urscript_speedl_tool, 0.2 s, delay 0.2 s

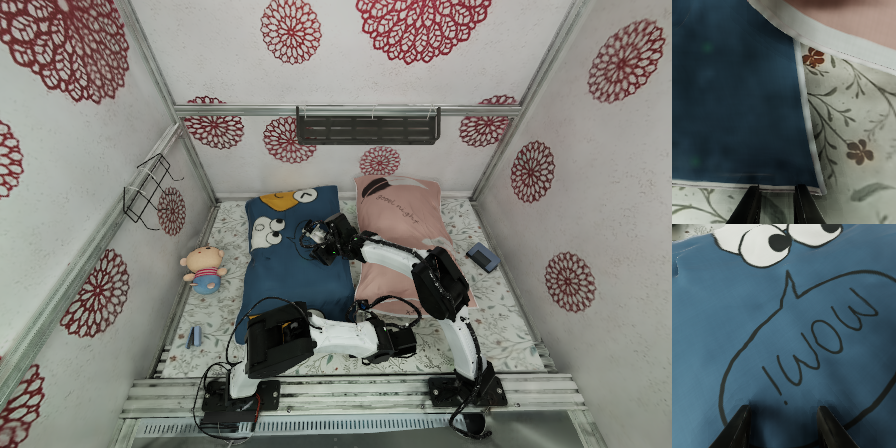R -63 792 552, -62 69 36, 50 -1 87, 43. L 82 863 277, -8 90 43, 99 4 10, 22. Camera 882, 0 76 65, 100 -1 0

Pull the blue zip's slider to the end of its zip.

speedl(in_tool([0.002, 0.000, 0.001, 0.01, -0.01, -0.01]), a=5) # right
rq_move(139) # right
speedl(in_tool([-0.002, -0.001, -0.001, 0.00, 0.00, 0.00]), a=5) # left
rq_move(255) # left
